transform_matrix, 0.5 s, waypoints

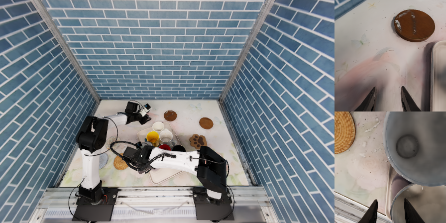R 143 50 93, 20 12 -97, 49 -87 -1, 36. L 506 79 47, 45 -59 -67, -79 -62 1, 36. Camera -56 -60 801, 64 -1 -77, -1 -100 1
right matrix: 0.846 0.493 0.202 0.143 0.477 -0.870 0.124 0.050 0.237 -0.008 -0.972 0.093; gripper: 0.036
left matrix: 0.422 -0.785 0.453 0.506 -0.520 -0.619 -0.589 0.079 0.743 0.012 -0.670 0.047; gripper: 0.036

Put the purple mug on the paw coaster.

right matrix: 0.849 0.493 0.190 0.140 0.484 -0.870 0.095 0.048 0.212 0.012 -0.977 0.072; gripper: 0.000
left matrix: 0.422 -0.787 0.451 0.506 -0.521 -0.617 -0.590 0.079 0.742 0.014 -0.670 0.048; gripper: 0.035
